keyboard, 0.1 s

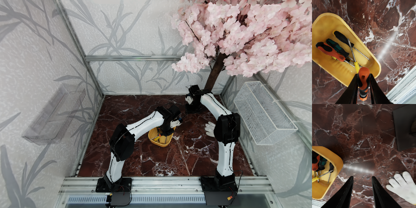R 246 779 561, -13 98 15, 97 10 20, 40. L 68 772 399, 12 99 10, 44 4 -90, 25. Camera 900, 0 77 64, 100 0 0

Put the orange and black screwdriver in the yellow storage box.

L> d3 f3 w11 i1 q3 x25
